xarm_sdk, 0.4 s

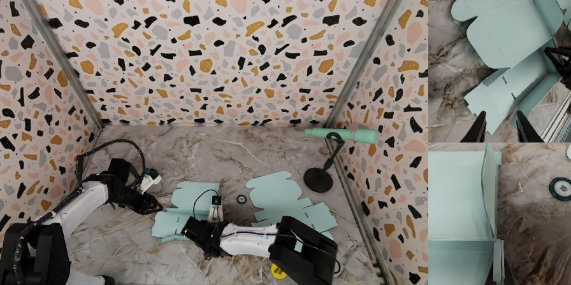R 248 -25 25, 66 -4 -75, -6 -100 0, 5. L 271 189 95, 9 -60 -80, -49 -72 48, 31. Camera -74 -29 859, 65 2 -76, 2 -100 -1
right.set_servo_cartesian([247.8, -24.9, 25.0, 179.9, -41.2, -3.6])
right.set_gripper_position(44)
left.set_servo_cartesian([271.3, 188.8, 94.6, 148.8, -21.0, -22.1])
left.set_gripper_position(290)

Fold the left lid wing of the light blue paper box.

right.set_gripper_position(0)
left.set_servo_cartesian([315.0, 169.5, 103.3, 147.1, -13.0, -5.0])
left.set_gripper_position(293)
